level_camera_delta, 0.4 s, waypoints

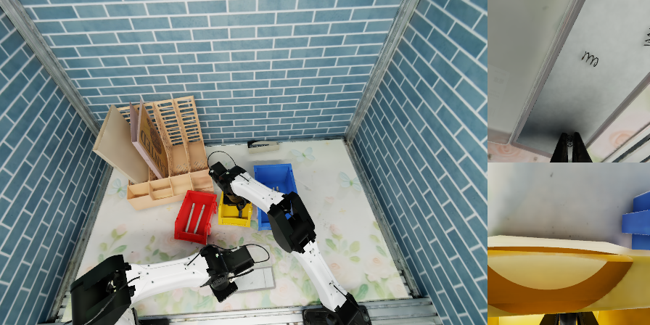R -29 869 483, 14 95 26, 99 -14 -3, 14. L -84 863 169, 1 100 1, 56 0 -83, 3. Camera 888, -2 79 62, 100 2 0

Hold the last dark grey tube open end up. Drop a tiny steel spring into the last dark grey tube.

R491459497502498503486 L505465503504500496497
